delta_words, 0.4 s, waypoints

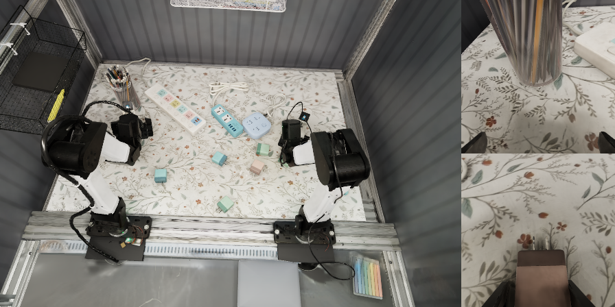R 278 880 556, 33 62 71, 91 -1 -42, 49. L -363 851 595, -28 44 85, 96 16 23, 95. Camera 900, 2 88 47, 100 -2 0

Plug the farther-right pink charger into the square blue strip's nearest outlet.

R right 1 near 5 tipaway 0 close 21 L right 0
